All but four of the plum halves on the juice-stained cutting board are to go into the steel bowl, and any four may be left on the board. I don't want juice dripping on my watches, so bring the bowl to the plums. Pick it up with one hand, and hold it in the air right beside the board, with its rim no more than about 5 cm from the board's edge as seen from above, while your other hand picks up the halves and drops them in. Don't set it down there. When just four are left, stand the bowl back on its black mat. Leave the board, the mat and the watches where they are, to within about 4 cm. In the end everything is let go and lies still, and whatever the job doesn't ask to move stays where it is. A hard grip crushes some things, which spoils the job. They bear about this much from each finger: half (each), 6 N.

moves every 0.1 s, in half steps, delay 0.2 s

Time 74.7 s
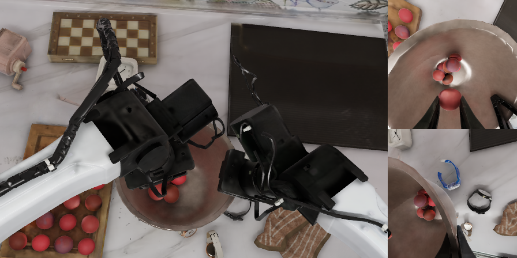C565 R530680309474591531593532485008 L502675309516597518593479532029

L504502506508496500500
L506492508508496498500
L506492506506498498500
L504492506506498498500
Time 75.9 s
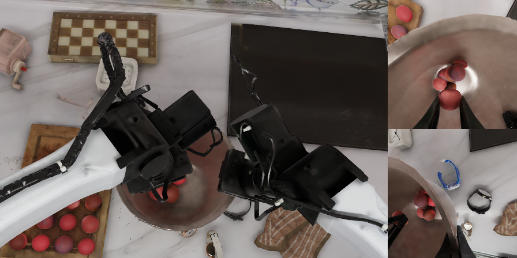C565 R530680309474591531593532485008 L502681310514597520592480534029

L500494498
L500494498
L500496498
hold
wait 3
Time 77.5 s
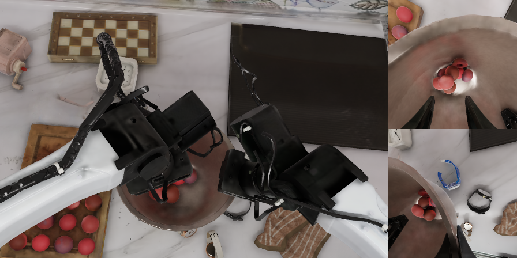C565 R530680309474591531593532485008 L502680310514597520592480533046

L398424495484506509500
L354450505482506509500
L335464516484504505500
L330494514484506505500
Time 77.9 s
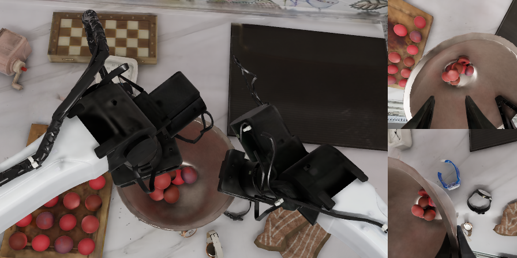C565 R530680309474591531593532485008 L494669310512598518592483534046

L334524510482508507500
L355566519484506507500
L371592530488506505500
L389620523488504505500
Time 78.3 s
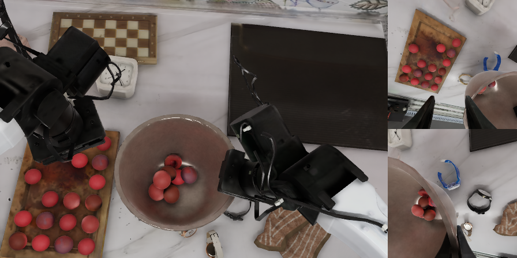C565 R530680309474591531593532485008 L465667316507599513591488540046

L401632523488502503500
L429626527496500500500
L452616538502500498500
L477594521500502498500
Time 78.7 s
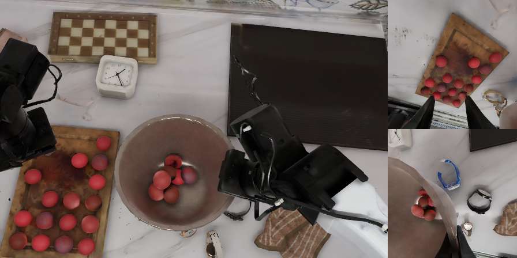C565 R530680309474591531593532485008 L444686317501600503589497545046

L486576499492502498500
L494546490492502498500
L496528494494500498500
L496520498
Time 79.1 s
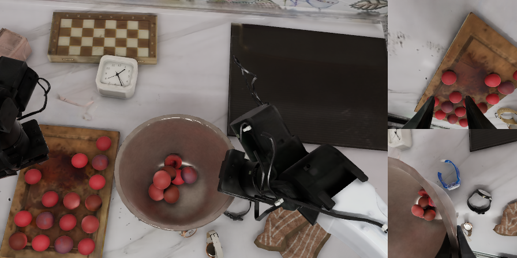C565 R530680309474591531593532485008 L439698318501600501589499546046

L496520496494500498500
L496520494494500498500
L496518494492500498500
L496516494494500498500
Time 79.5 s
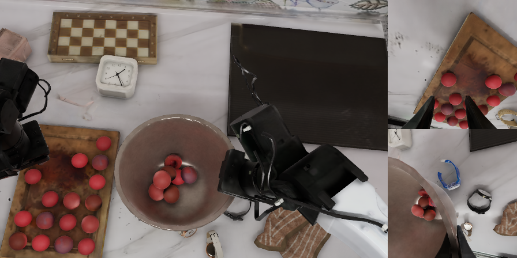C565 R530680309474591531593532485008 L439699318501600502589499546046

L500510496
L502504496
hold
hold
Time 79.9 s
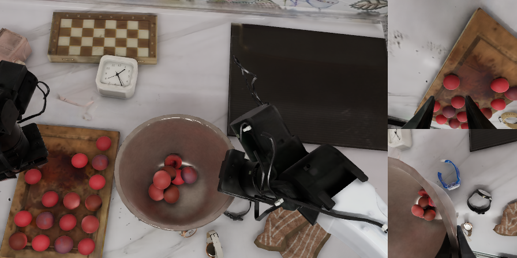C565 R530680309474591531593532485008 L438702317500600499589500547046

hold
hold
hold
L503522512504500500500
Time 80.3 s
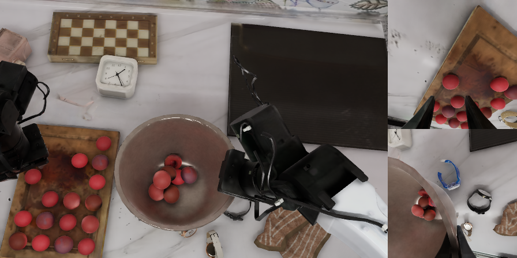C565 R530680309474591531593532485008 L439702317501600499589499546046

L505546522510500498500
L503554514506500500500
L502552506502500500500
L500530504500500500500
L500516502500500500500
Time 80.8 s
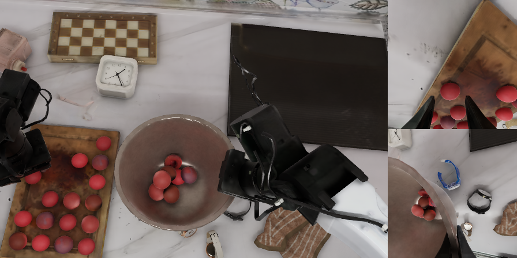C565 R530680309474591531593532485008 L439708317502600499589499546046

L500508502500500500480
L500506500498500500480
L500504498498500500488
hold
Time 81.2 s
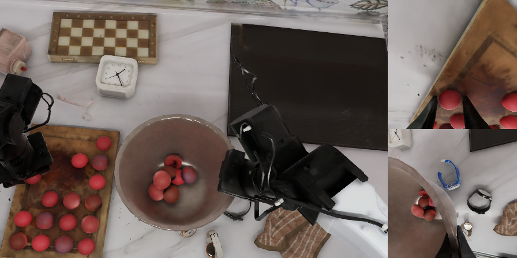C565 R530680309474591531593532485008 L439711317502600499589499546033

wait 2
L497482486492500502500
L495460474486500503500
L501418470486498503500
L511380475492498502500
L539346480502496498500
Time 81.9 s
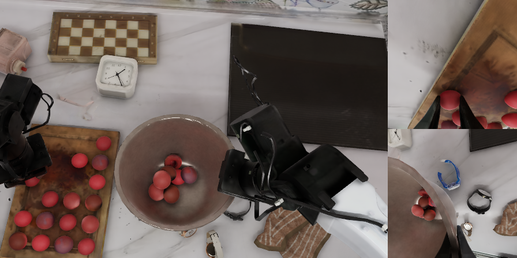C565 R530680309474591531593532485008 L439709315501600495589501546028

L565324475510496496500
L591324470512496493500
L599334467514494493500
L621364472516490491500
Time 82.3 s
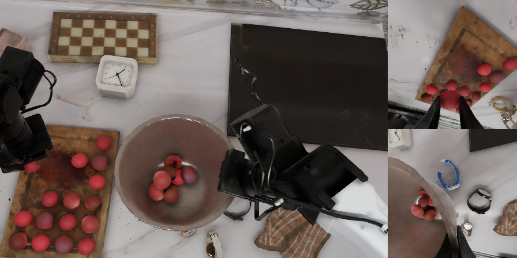C565 R530680309474591531593532485008 L445688317502600499589498545028

L639390477518488491500
L659430483520490489500
L672464490520490491500
L672498492520490491500
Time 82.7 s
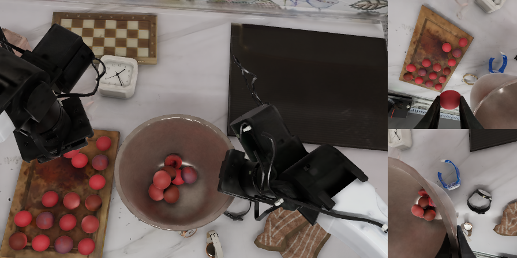C565 R530680309474591531593532485008 L468666315510599511590486541028

L676508498523492487500
L639536510523494485500
L603556521521496483500
L543560514514496491500
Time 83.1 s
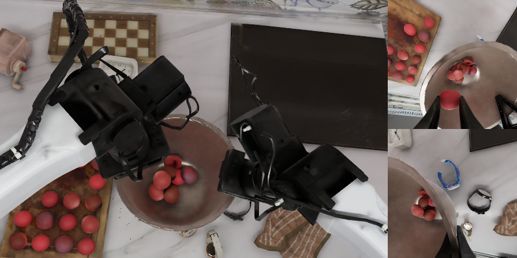C565 R530680309474591531593532485008 L496669310513598515591482537028

L504556506506494504500
L500528502504496504500
L504504506508496500500
L508494508508498498500
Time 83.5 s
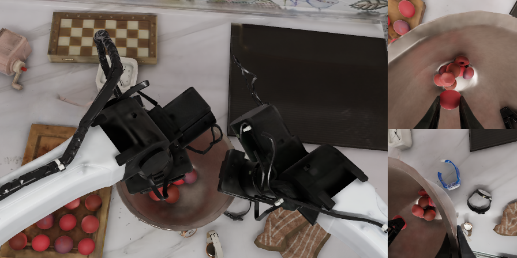C565 R530680309474591531593532485008 L501680309514598516591481537028

L506494506508498500500
L504492504506498500500
L504492504506498500500
L504492504506498500500
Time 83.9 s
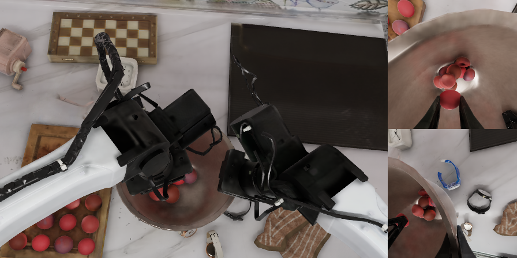C565 R530680309474591531593532485008 L502681309514598517591481537028

L504492504
L504494502
L502494502
L502494502
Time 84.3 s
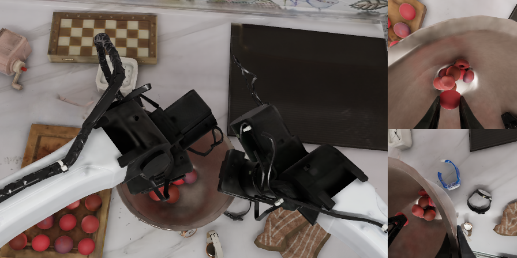C565 R530680309474591531593532485008 L502680310513597519591481537028

L502494500
L502496500
L502496500
L502496500
L500496500
L500496500
L502496500
L502496500
L500496500
L500496500
L500496500
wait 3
L500496500500500498519
L500496500500500498519
L500498500500500498511
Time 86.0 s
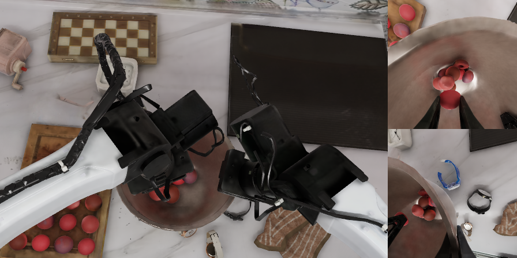C565 R530680309474591531593532485008 L502680310513597520591480537028

hold
hold
hold
L485478487494500506500
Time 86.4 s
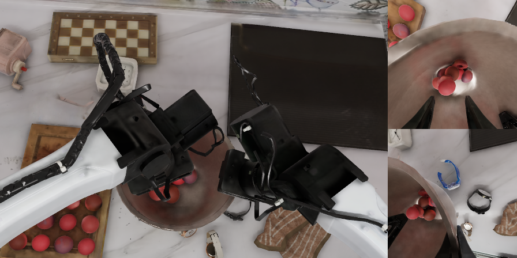C565 R530680309474591531593532485008 L502680310514597520590479537046

L473456477490500510500
L438428469488498511500
L404422462484496511500
L366448454480492511500
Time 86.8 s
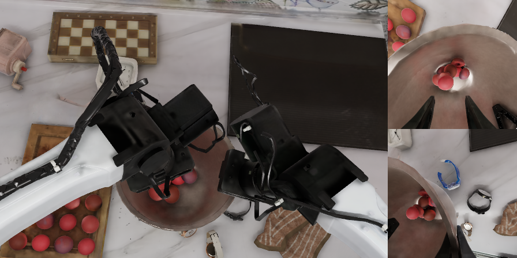C565 R530680309474591531593532485008 L502674310514597521590479537046

L344472459480488509500
L336514458478488511500
L338546454477490513500
L364584466478490511500
